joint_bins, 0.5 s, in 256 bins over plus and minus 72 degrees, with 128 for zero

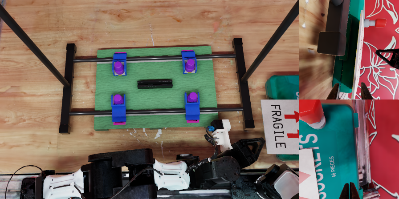R joints -42 67 51 -52 1 -40, 190 -486 129, 28 -27 -92, -9 -96 25, 3. L joints -86 134 72 47 -25 -95, 119 -277 59, 48 -84 -24, 12 -21 97, 27. Camera -7 3 846, 32 3 -95, -1 -100 -3

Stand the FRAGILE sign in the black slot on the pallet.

128 128 128 128 128 128 7 129 130 131 126 130 129 76
